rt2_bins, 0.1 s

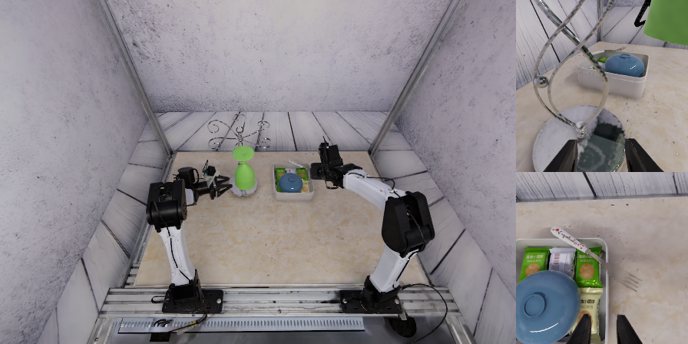R 482 -179 160, 69 4 -72, 0 -100 -5, 20. L 453 219 106, 37 -92 -13, -93 -37 2, 37. Camera -145 83 882, 65 0 -76, 0 -100 0

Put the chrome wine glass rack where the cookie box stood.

0 128 128 128 128 128 128 195 128 128 128 128 127 128 142
